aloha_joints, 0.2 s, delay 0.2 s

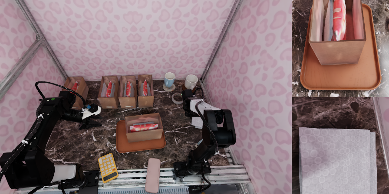R joints -3 92 52 -35 35 8, 307 -417 78, 18 -57 -80, -31 -80 51, 45. L joints 0 78 69 -78 52 88, 224 171 233, 1 -78 -62, -100 -1 0, 39. Camera -137 -26 881, 61 -7 -79, -10 -100 1
[0.002, 1.354, 1.198, -1.364, 0.905, 1.528, 0.42, -0.049, 1.600, 0.914, -0.616, 0.604, 0.137, 0.48]

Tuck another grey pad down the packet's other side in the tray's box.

[0.002, 1.354, 1.198, -1.364, 0.905, 1.528, 0.43, 0.190, 1.986, 1.043, -0.781, 1.151, 0.445, 0.57]
